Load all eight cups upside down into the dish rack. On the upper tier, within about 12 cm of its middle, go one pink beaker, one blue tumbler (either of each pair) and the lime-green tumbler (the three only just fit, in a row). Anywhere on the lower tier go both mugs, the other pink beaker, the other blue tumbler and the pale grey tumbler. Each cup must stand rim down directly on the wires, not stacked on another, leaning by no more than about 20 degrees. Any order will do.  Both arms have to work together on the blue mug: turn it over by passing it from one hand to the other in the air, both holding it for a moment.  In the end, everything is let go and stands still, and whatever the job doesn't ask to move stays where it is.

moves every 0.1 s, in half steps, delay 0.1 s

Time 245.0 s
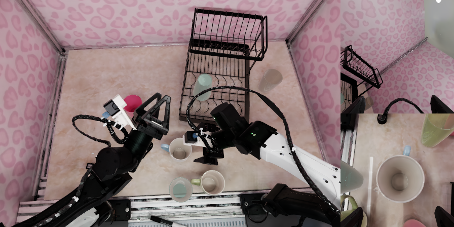C567 R520682294437578496496502600091 L494617312546466582531420449079

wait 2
R484516504502496499500
R470534507502492499500
R456546507503490501500
R453546505504492503500
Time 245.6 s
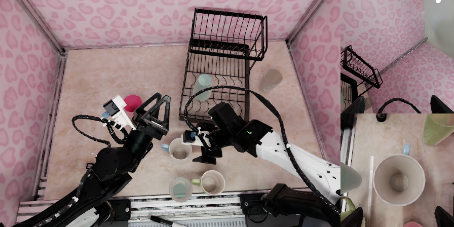C567 R519686295438579494496504600091 L494617312546466582531420449079

R452536503505494506500
R458532502505496506500
R471524501505500504500
R478526496
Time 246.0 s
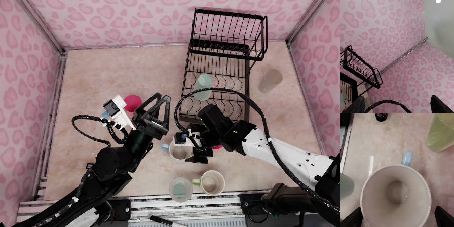C567 R512691296437578493491502600091 L494617312546466582531420449079

R481528494
R486530494
R489532497
R491530496
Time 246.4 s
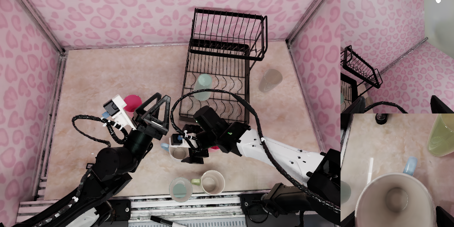C567 R509693296436576492490502599091 L494617312546466582531420449079

R491530496
R492530497503504496500
R494532497502504495500
R495530496500504496500
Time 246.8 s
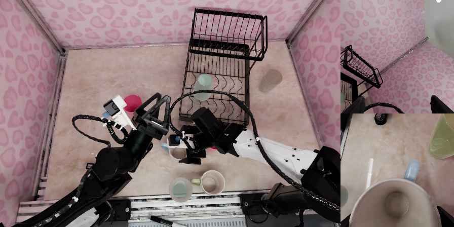C567 R507695296436576492489501599091 L494617312546467582531420450079

R498526496500506496500
R503520496500506496500
R503516496502506495500
R504518495502504495500
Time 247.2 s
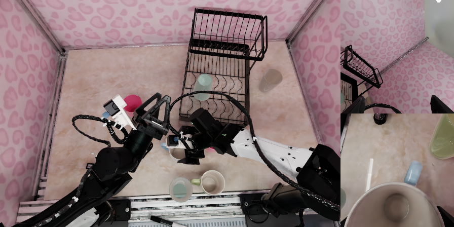C567 R506696296436576492490502599091 L494617312546467582531420450079

R505518497502504495500
R505516497
R504510498
R502504499
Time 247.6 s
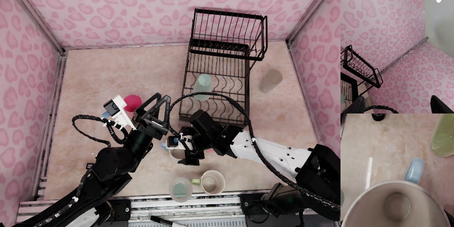C567 R507698295437578494491501600091 L494617312546467582531420450079

hold
hold
hold
R502500499500500500460
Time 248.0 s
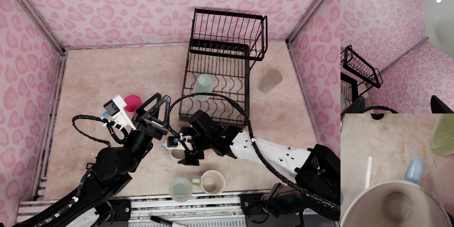C567 R507698295437578494492501600091 L494617312546467582531420450079

R501500497500500500460
R502502499500500500460
R502502499500500500460
R502500499500500500460
